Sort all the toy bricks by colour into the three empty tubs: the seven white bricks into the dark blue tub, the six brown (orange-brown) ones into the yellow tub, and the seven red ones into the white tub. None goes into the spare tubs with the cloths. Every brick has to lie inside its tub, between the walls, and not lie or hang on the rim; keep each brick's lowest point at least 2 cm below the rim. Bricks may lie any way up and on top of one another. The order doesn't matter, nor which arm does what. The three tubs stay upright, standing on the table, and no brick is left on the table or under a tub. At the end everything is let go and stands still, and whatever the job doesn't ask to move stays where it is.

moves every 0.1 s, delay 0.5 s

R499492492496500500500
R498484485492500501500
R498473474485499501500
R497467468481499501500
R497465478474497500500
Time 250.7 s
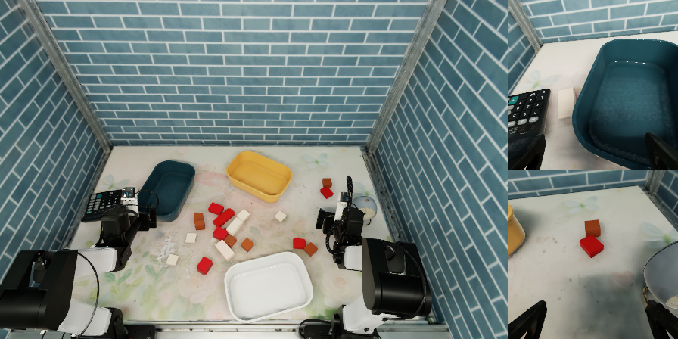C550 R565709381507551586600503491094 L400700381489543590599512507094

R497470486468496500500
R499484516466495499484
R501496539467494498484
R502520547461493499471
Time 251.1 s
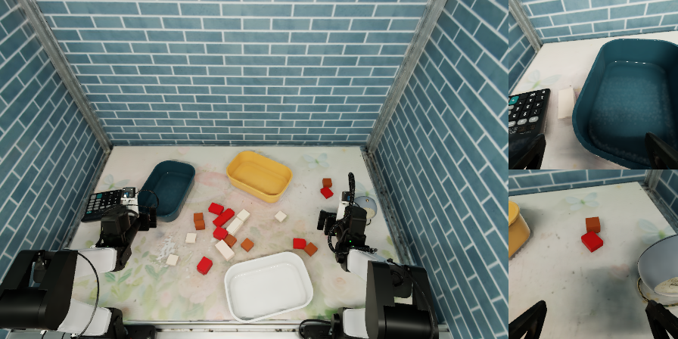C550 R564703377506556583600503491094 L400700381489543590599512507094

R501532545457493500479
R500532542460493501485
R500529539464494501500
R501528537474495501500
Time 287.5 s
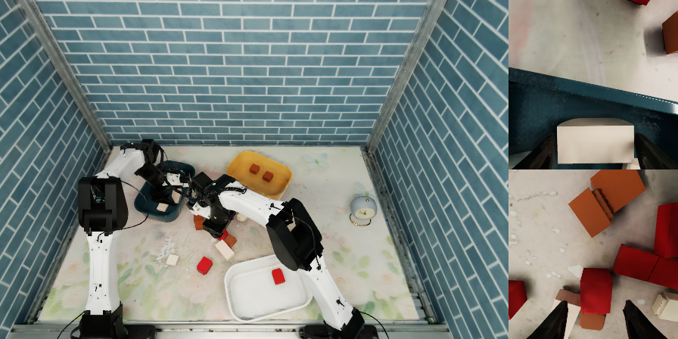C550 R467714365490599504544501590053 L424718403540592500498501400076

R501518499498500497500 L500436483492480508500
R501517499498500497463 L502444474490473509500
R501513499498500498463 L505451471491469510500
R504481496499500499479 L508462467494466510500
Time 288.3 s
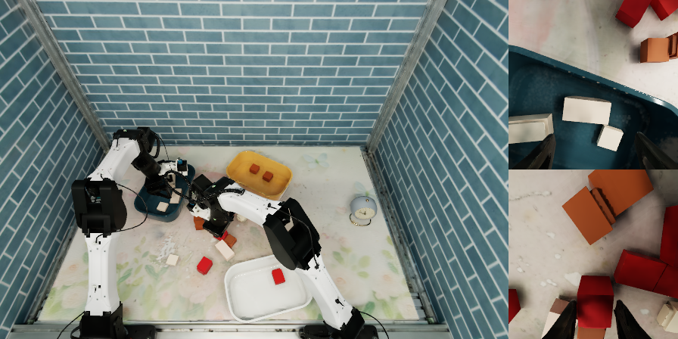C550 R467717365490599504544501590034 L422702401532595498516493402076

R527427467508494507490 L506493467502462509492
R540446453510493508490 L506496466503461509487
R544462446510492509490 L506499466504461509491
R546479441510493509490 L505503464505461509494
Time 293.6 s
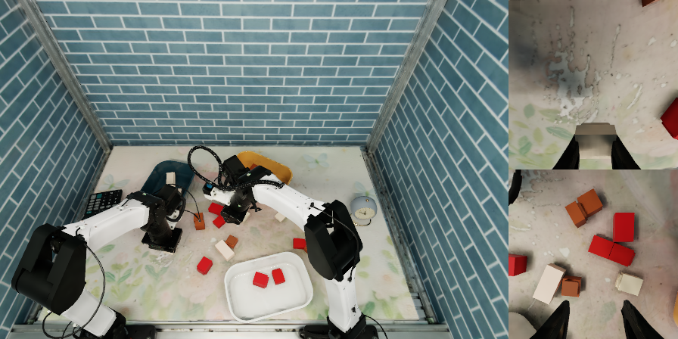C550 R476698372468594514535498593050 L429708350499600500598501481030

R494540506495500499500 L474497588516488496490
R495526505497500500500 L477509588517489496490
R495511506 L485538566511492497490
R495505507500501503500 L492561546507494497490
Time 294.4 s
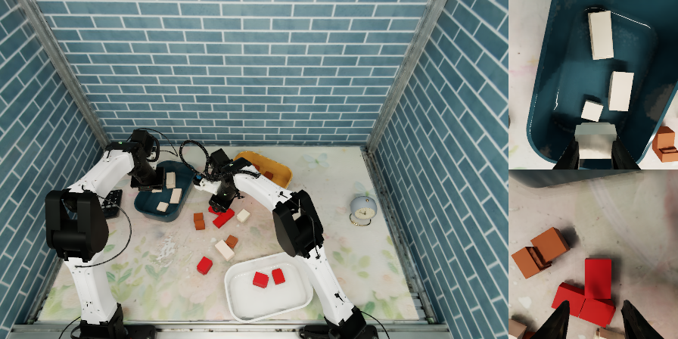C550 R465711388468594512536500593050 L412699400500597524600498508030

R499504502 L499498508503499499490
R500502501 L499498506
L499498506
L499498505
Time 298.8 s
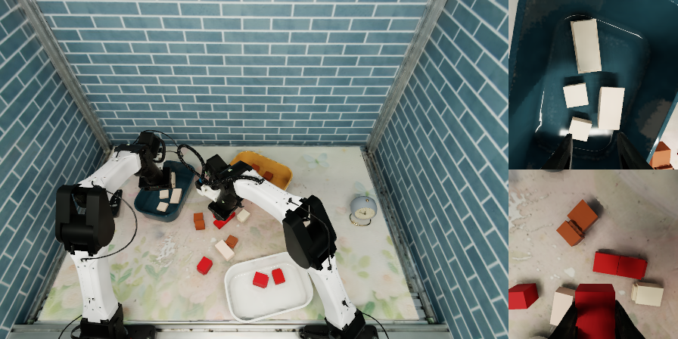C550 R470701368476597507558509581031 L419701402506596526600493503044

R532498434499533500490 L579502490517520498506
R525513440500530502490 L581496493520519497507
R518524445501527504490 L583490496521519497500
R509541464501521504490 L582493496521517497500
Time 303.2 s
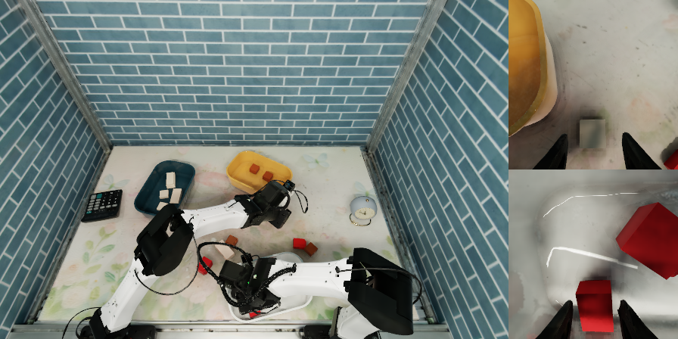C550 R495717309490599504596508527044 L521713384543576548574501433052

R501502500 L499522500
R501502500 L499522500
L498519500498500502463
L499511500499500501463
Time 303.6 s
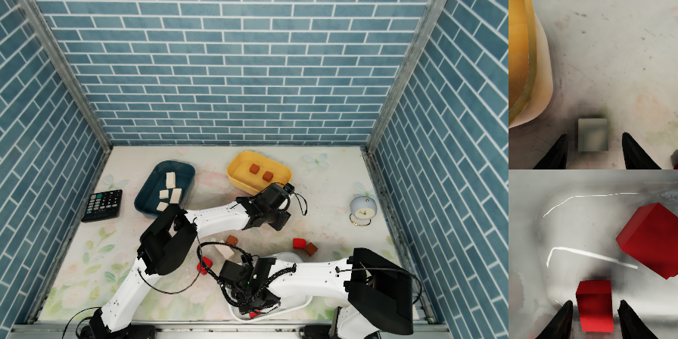C550 R495717309490599504596508527044 L521716384541578547574501433052

L491487496499499500480
L481471491499498501487
L460462492497495502487
L442453494496492503487
R506482498499502499500 L429448506497488501490
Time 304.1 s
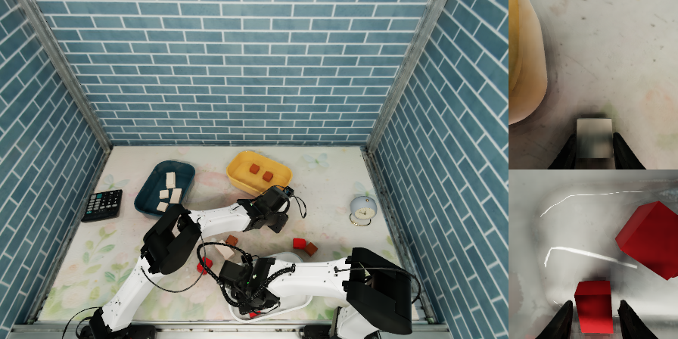C550 R495718309491599504596508527044 L520721384540579547574502433033

R512464497497504497500 L422451514498485500490
R510450504495510495500 L417462516498483500490
R505442513493515495500 L416472514497482502490
R494449531494520497500 L418476513497481502490
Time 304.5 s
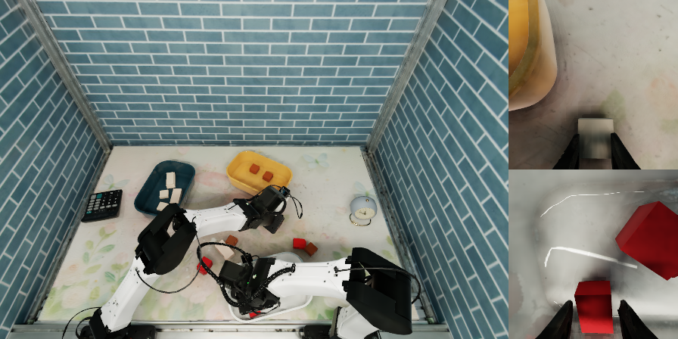C550 R495718309491599504596508527044 L514718382537581546575502434030

R490461542494523498500 L420476514498480501490
R488478550493525497500 L420475516500480501490
R486487553494527497500 L421474518501480500490
R485493554494527496509 L423478523502481500490
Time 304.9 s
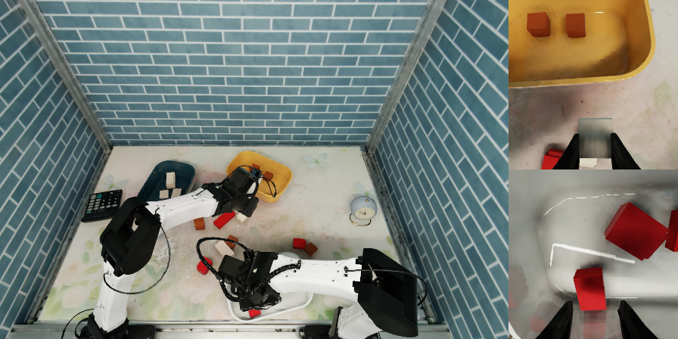C550 R496709310493600503597506521044 L490704390529581551585502448030

R485497553494527496509 L426484526503482499490
R485501554495525496506 L428490528503483499490
R486504553495524496500 L430492531505485498490
R481511553498519499500 L433495537507487498490
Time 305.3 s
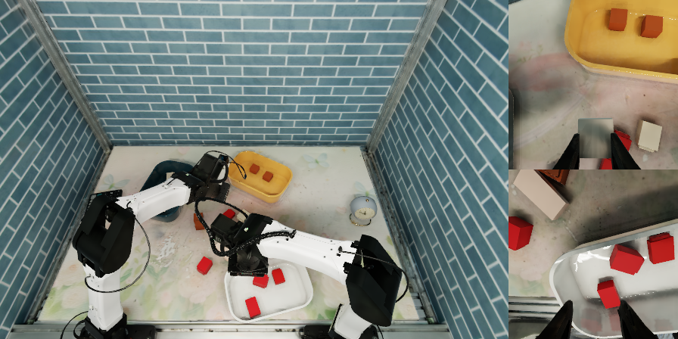C550 R489697327493600502600507495044 L465699399518581555594502466030

R477519554501515502500 L436500542509488498490
R488531528498507499500 L450513542508491499490
R499540505495502496500 L464524539507493499490
R504528493495499496500 L485534523501498500490
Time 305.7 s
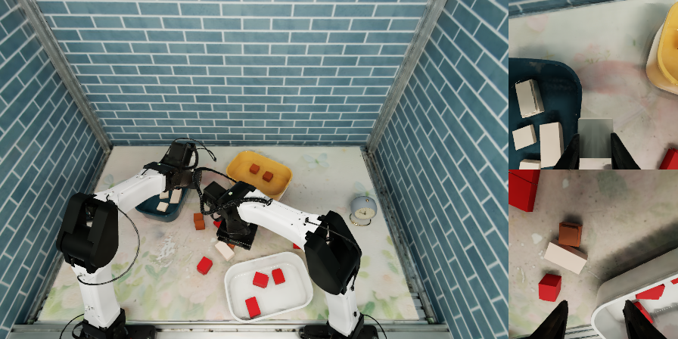C550 R482698348496600500595504468053 L439696409506580559599502487030

R503515494497499498500 L501540508496501500490
R499505498 L508523501497502500490
R499503498 L508507501
R500503497 L508495502
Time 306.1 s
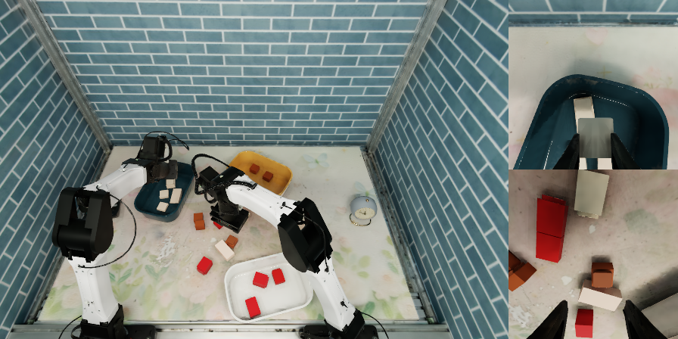C550 R476706363497600500589503454053 L416700421496577564600501505030

R501503496 L508493502
R501502496 L508494501
R501502497 L508494500
R500501497 L506494500
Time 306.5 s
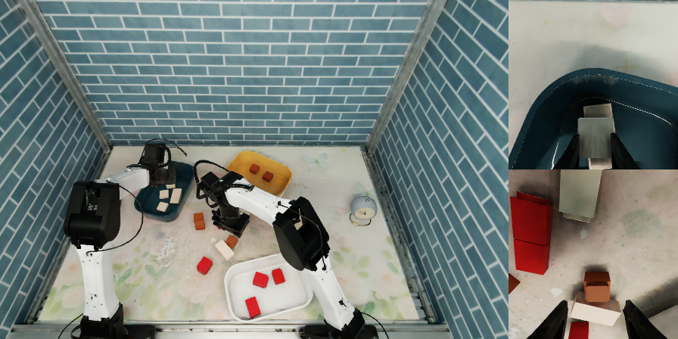C550 R477711363499600498589500454053 L412714424494580560600502507030

R501501497 L504495500
R501501498 L501495500
R501501498 L499495500
L499495500
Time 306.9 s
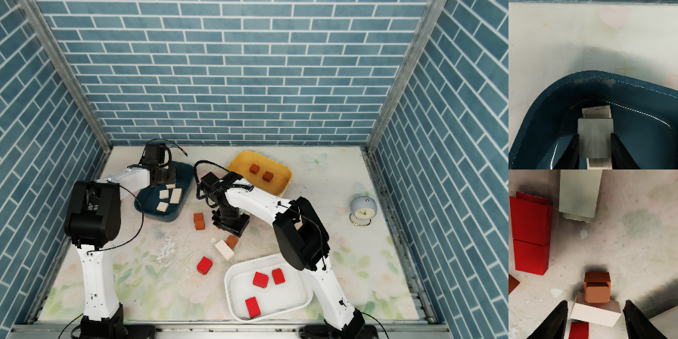C550 R477712363499600498589500454053 L413714424494579561600502507030

L500495500
L499495500
L499495500
L499495500
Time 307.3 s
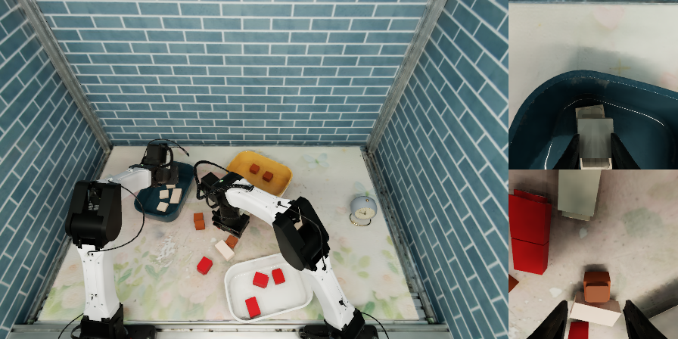C550 R477712362499600497589500454053 L414714424495579561600502505030

L499496500
L499497500
hold
hold
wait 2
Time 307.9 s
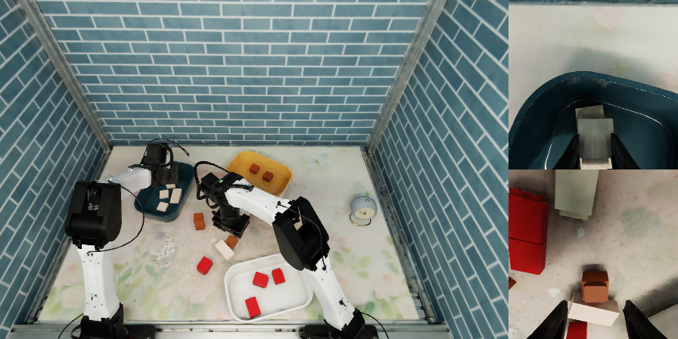C550 R478712362499600497589499455053 L415713425495579561600502505030

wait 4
R496514503501500501500 L500501499499500500515
R492529506503500503500 L500501499499500500515
R496533502501500501500 L500501499499500500511
R500530499500500500500
R498515501
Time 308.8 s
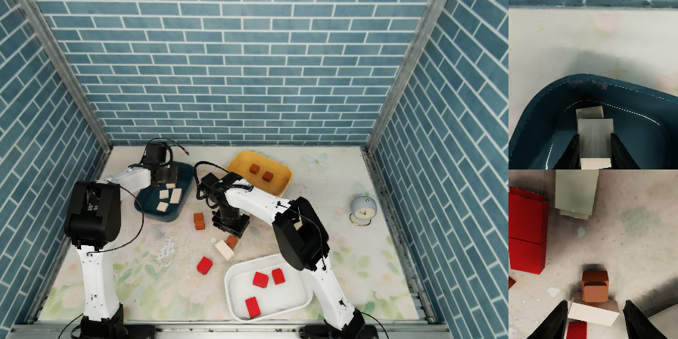C550 R477712362499600497589499455053 L415712425495579562600502505030

R496504503
R495499505502501502500
R496498504
R497498503 L503481492499502501500
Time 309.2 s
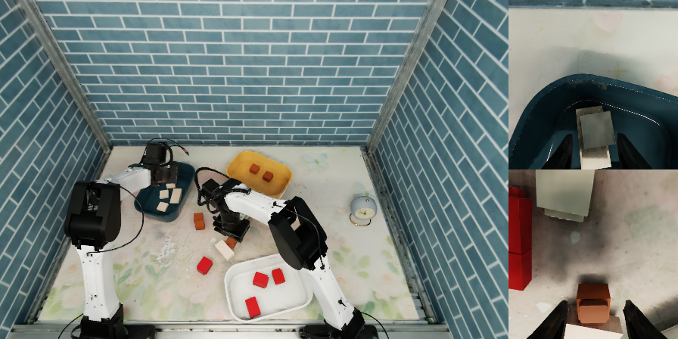C550 R478720361501600496589497455053 L415712425495579562600502505043

R497498503 L505463484498504502500
R497498503502501502463 L510452472494507505500
R497498503502500502462 L516448464491511507500
R502474504502500501479 L527461460487514508500
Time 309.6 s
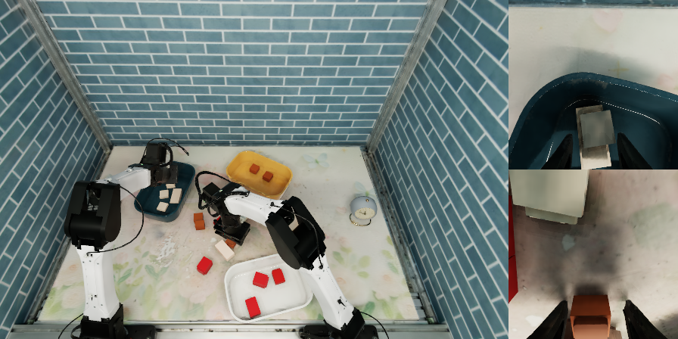C550 R478723361501600495589497455053 L415712424495579561600502505043

R508451504502499500486 L533477455484516509500
R518433518505499500486 L539502453479519509500
R527422532508498502486 L542518451476521509500
R537430551511498503490 L543520454476522508500
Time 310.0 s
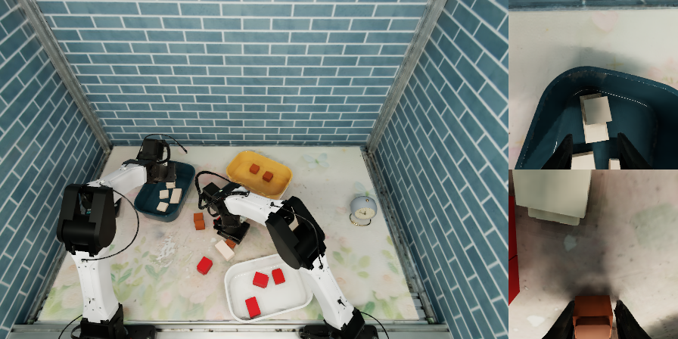C550 R478723361500600496589498455034 L415703420496581559600504502043

R546445565513499503490 L544520457477523508500
R547459573515499505490 L545522459478523507508
R544467575516498506490 L545526459478523506508
R539473579518498507490 L544529459478523505507
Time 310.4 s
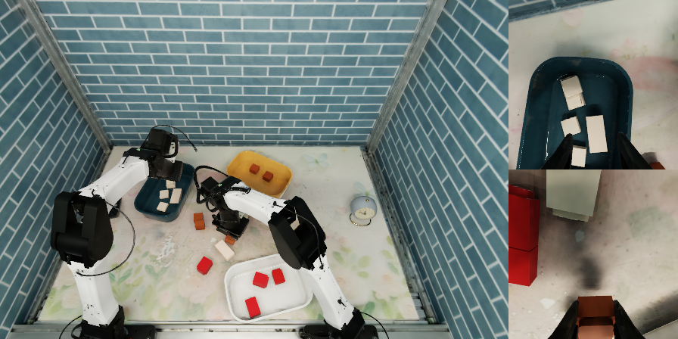C550 R478714363499600497590499456031 L427692409500587550598510484043

R535478584519498508490 L543528462479522504500
R527503583518498507490 L543528464482519503500
R521525581517499506490 L543529465483517502500
R509549563512499504490 L542536467487514502500
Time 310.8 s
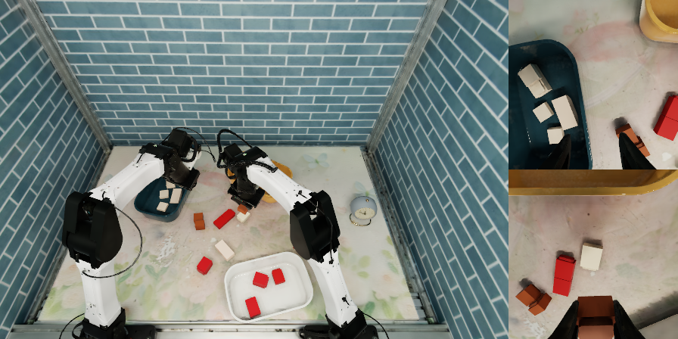C550 R490698384492599509588511453031 L443692399504593535591511460049

R499560549509499503490 L542543472490511502500
R493550528505498501490 L525545480492506503500
R494539512500498499490 L509546489494502504500
R496519507 L498537494494499504500
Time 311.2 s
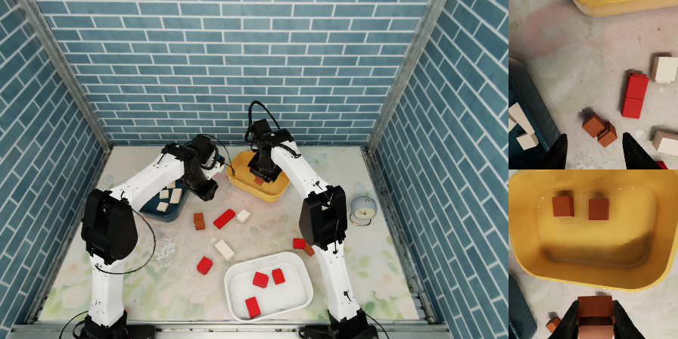C550 R503694409486596526585525453031 L458696389508598520580505440053

R497506506 L495528499496498503500
R497495507504498501490 L496521500497498503500
R497491508505498501490 L495520499497498503500
R498491508504498501490 L495520497496498503500
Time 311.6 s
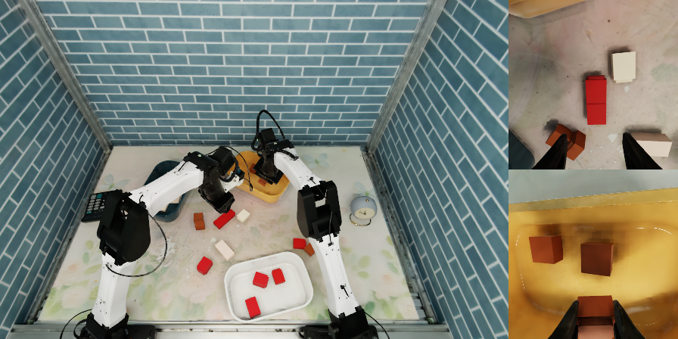C550 R505714420486595528584527453031 L470703382510599513571502430053

R498491507504499501490 L494520497496498503500
R498492506504499501490 L494518497496498503500
R498492506503499501490 L496513498497498503500
R499493504 L498506499
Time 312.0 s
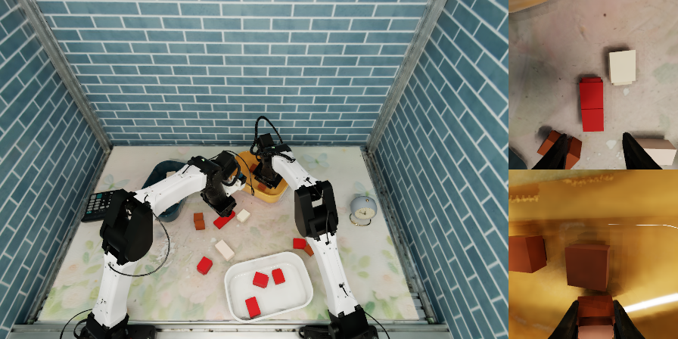C550 R505719420487596525584524452031 L471706381510599512571502429053

R499493502
R500495501 L500497500
R500495501 L501497500
R500496501 L501497500
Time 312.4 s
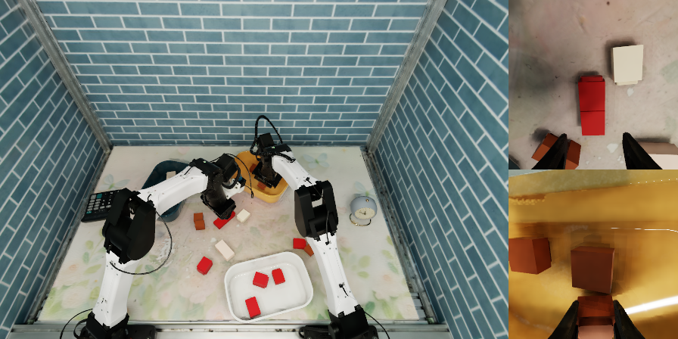C550 R505719421486595527585525454031 L470710381508599509572501430053

R500496501 L501497500
R500497500 L501497500
R500498500 L501497500
R501498499 L500498500
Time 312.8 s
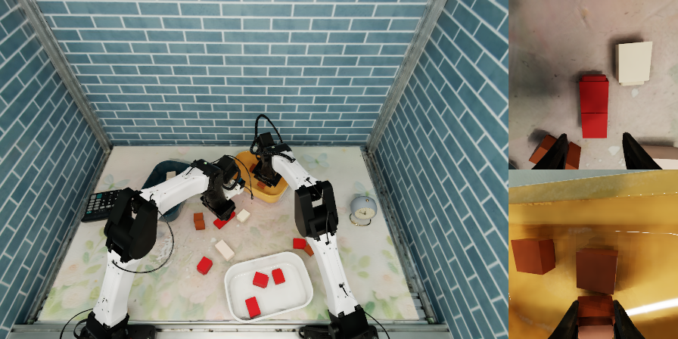C550 R504718421486595528585526454031 L469712381506599508572501431053

L501497500
L501498501
L501498501
hold
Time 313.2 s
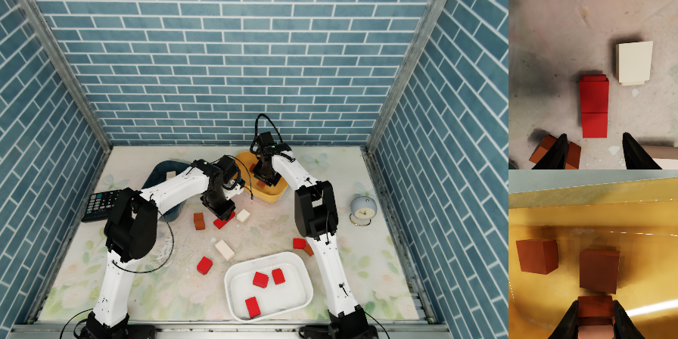C550 R504718422486595529585527455031 L469712381506599508572501431053

hold
hold
R501499499500501500514 L504508504502500498500
R501499499500501500514 L508517509504500497500
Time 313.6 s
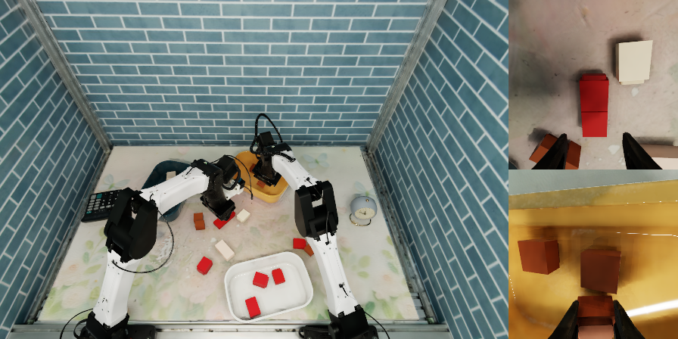C550 R504718422485595529585527455031 L469711381506599508572501431053

R504480490499498499512 L507526508502500498500
R508463482499496497500 L504534504
R514454470496489494500 L500534499498500501500
R517454464495483492500 L498530495497500502500
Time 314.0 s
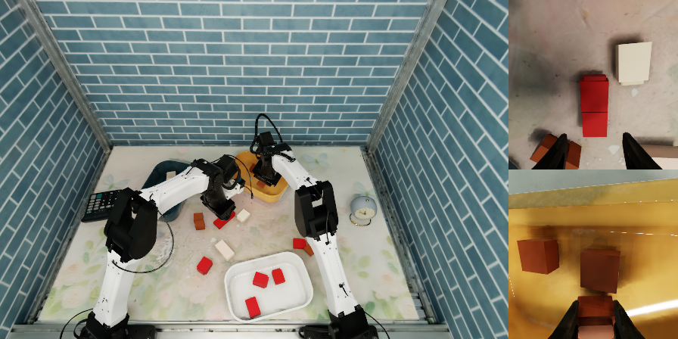C550 R504718422485595529585527455031 L469711381506599509572501431053

R521466459494478489500 L499520497
R522480456492475488500 L500513498
R526493453492472487500 L499511498
R528498455493470487500 L499511498
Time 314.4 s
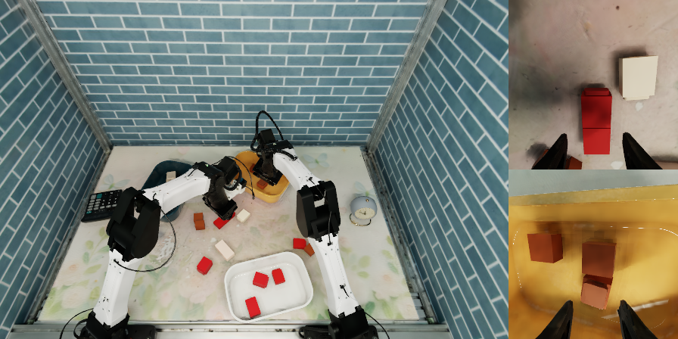C550 R505711419485595528586526456044 L471716383508599511572502431053

R530502454495468488500 L499511497
R528501457496466489500 L498511497
R528506457497465490506 L499510497498500501463
R527509459497464490506 L499507498499500500463
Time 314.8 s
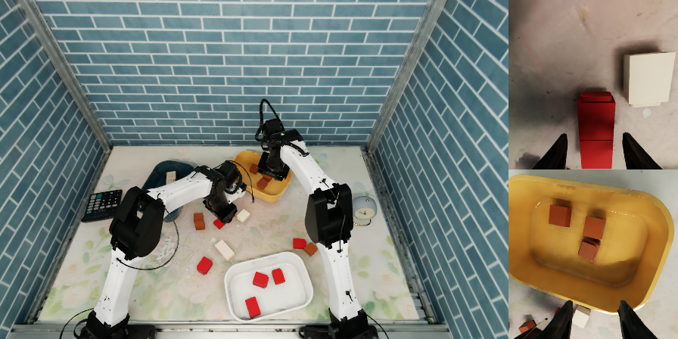C550 R509695408487596525595519475044 L470719383507599510572502431053

R527516458496465490507 L499481495499501500479
R527518459496465491500 L498458492499502501486
R527521460495467492500 L497435483498505502486
R528521460495468493500 L498415476498508503486
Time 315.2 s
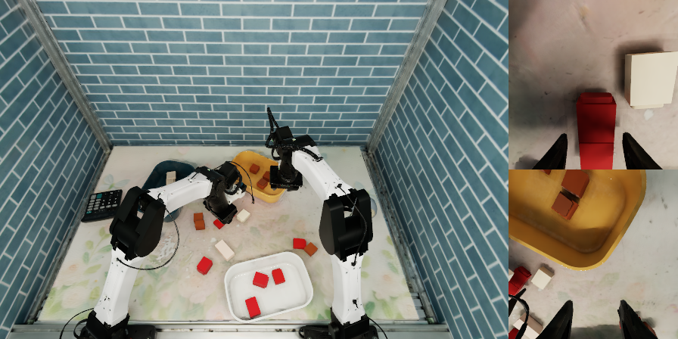C550 R519693392492598515600508503045 L470721382507599509572502431045

R527522461496471494500 L509412463501510503490
R527523461496473494500 L518419451501511503490
R526527462497478495500 L527446436500513503490
R525530464497482496500 L532469429499514504490
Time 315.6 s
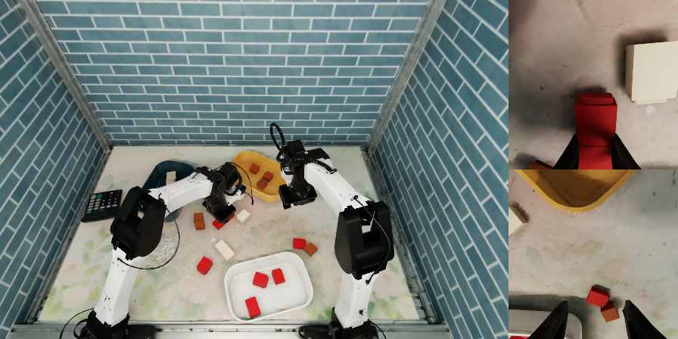C550 R528695376495600508594502535053 L469719381505600506572501431031

R517534472495490497500 L535484429498514504490
R509536480493495498500 L537489431497514504490
R503527493495498498500 L537487433497514503490
R502519497496499499500 L535486432496513503490
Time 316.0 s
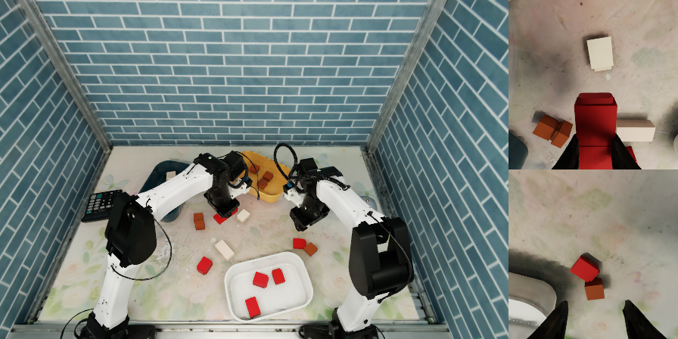C550 R537700361498600503581500558053 L475699373503600507566503425031

R501514499496499499500 L540487434498513501490
R502513497496500499500 L545491435498513499490
R502513496495500498500 L542514441498512499490
R502513495494500498500 L539534446498511499490
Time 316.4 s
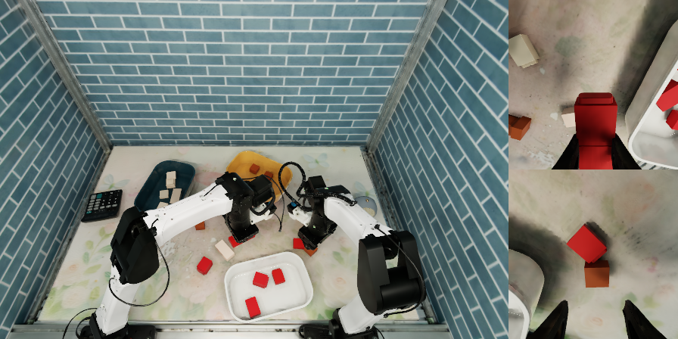C550 R543708351501600499575500566053 L490696349501600504550503413031

R502512495495500498500 L525550465498508500490
R502507496497500499500 L518558482499506499490
R501502498 L504545495499502500490
L497529502499500501490
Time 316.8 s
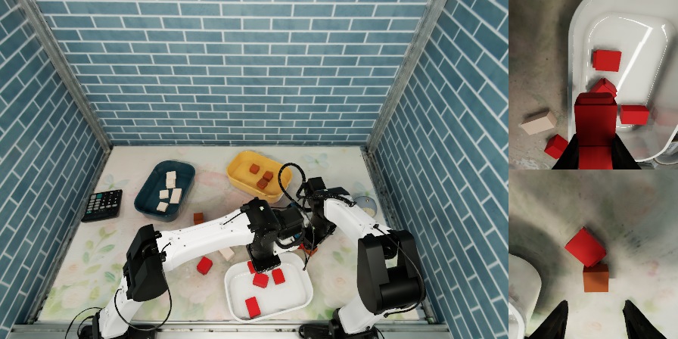C550 R542709352500600501575499566053 L505695328501600503534503406031

L499509503
L501500503
L500498503
L499498502
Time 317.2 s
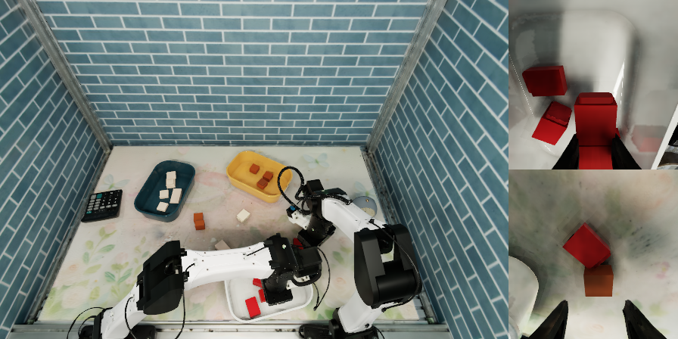C550 R543712351502600496575501566053 L511711315497600501524502403031

L498498501
L498497501
L498497501
L498498500
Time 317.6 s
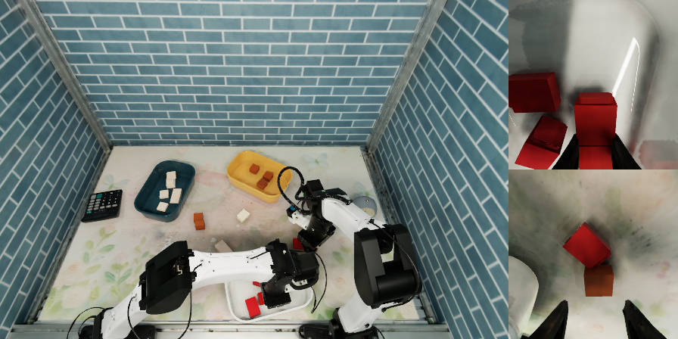C550 R543712351502600496575501566053 L510717315497600501524502403031

L499498499
L499498499
L500498499
L500498499
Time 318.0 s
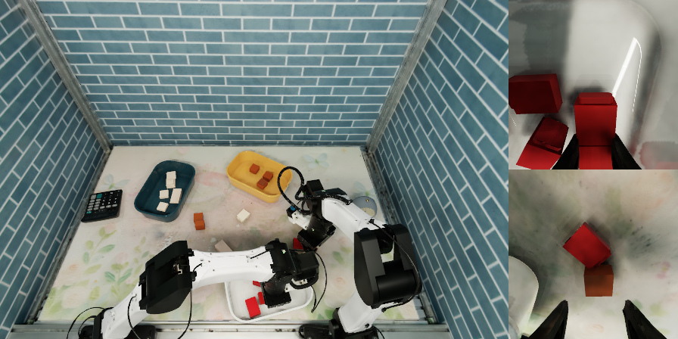C550 R543712351502600496575501566053 L511717315497600501524502403031

L500498499
L500498500
L500498500
L500498500
L500498500
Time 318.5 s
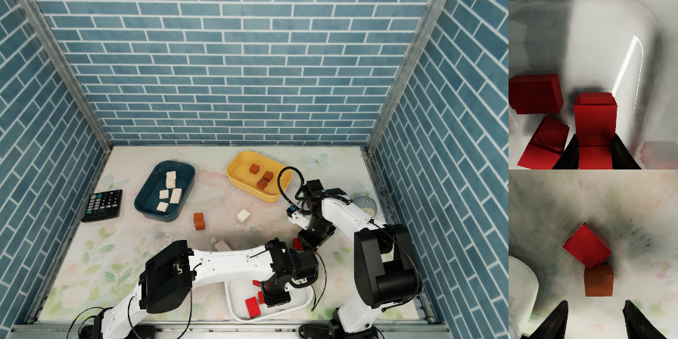C550 R543712351502600496575501566053 L510717315497600501524501403031

L500498500
L500498500
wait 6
R500514507503500501500 L501498500500500499514
R500529513506500501500 L501498500500500499514
R501535505502500500500 L497474501500498499511
R502535491496500499500 L493449502501495499500
R502522489495500499500 L483441505500489500500
R501512492 L476443508500484501500
R501508493 L467461516500479500500
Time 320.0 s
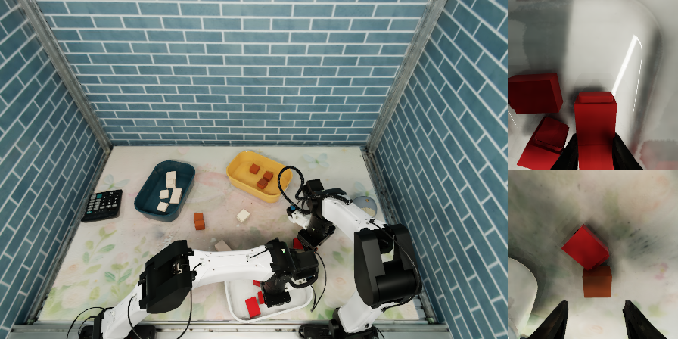C550 R543713352501600498575500566053 L510717315497600500524501403038

R501507492 L467479522501476498500
R501507491 L461493524501474498500
R501507491 L460498525501473497500
R501507491497500500463 L460501526502472496507
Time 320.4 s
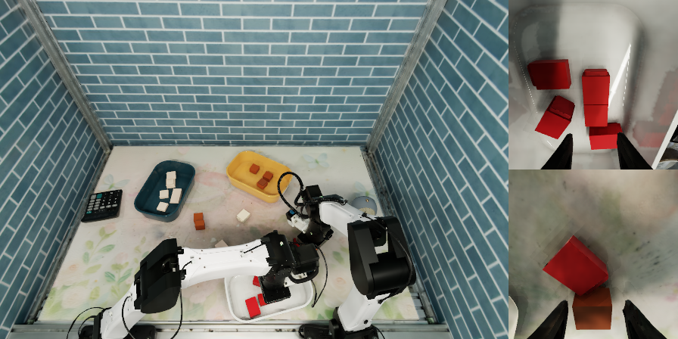C550 R543720353501600498575500566053 L509705316498600501528501404043

R501505493498500500463 L460502526502472495507
R499482493498502500480 L460505526502473495508
R497462490497505501487 L460507526502474496500
R485447507500515502487 L461510527503477496500
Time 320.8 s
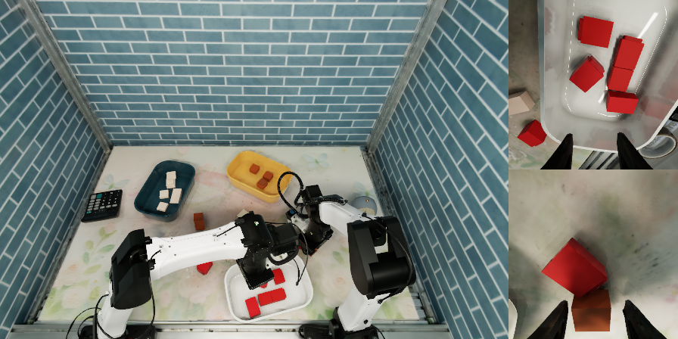C550 R543721353501600498575500566053 L495697322497600500548501413043

R474436528504524503487 L461513527503480496500
R458438557513533508490 L464522526503484497500
R448446571518538512490 L467529526503487498500
R445460575517543516490 L479533515501493500500
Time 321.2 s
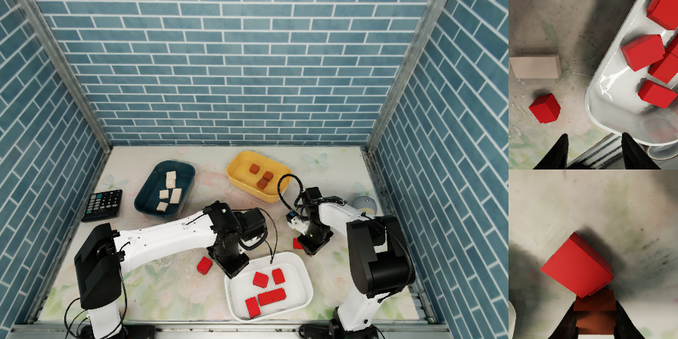C550 R544721350502600495575502566030 L478697330498600500571501429053

R443466576517546519490 L489533505499497502500
R442471579517547522490 L500522502
R442471582518547525490 L504515502
R442478584517545528490 L504511502
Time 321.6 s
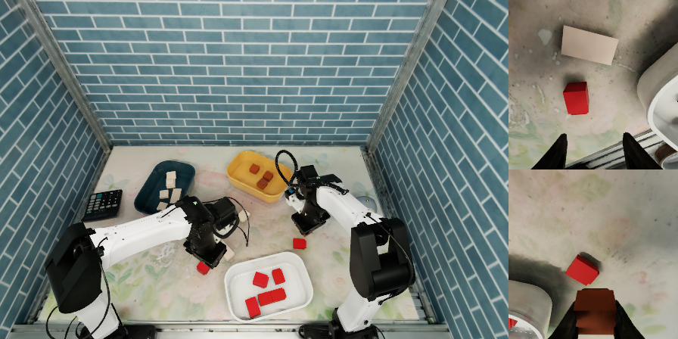C550 R536703364499600506587498550030 L462702337499600500584501446054

R444483586517543529490 L503510501
R448497585516538529490 L502510500
R451507584515534528490 L501509500
R461521573512526523490 L500506500
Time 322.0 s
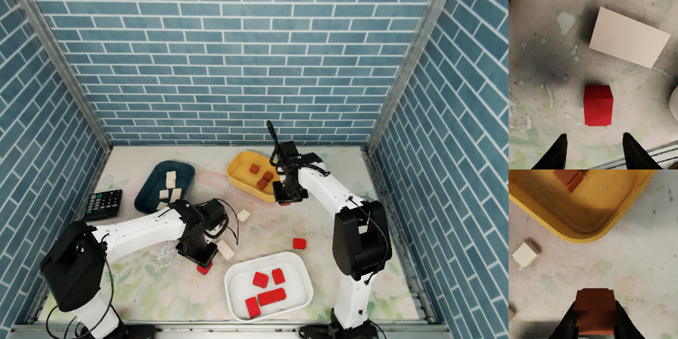C550 R519696386490597523599507513030 L457709338498600499587501451054

R468529564511520518490 L500502500
R480536541505511509490
R487538524500505503490
R491518515
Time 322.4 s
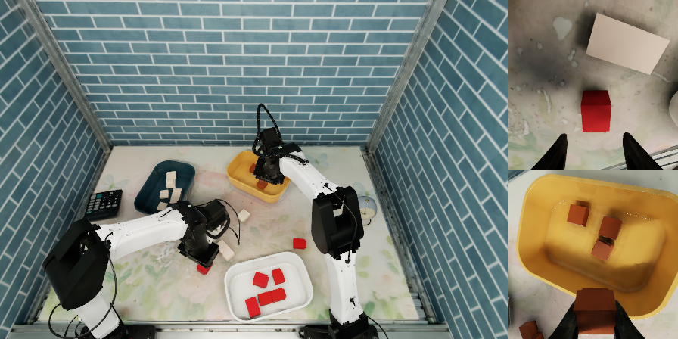C550 R504695408482591538594527480030 L458710339498600499587501451054

R493499512503501502490
R493487509505501502490
R494488508504501502490
R494488508504501502490
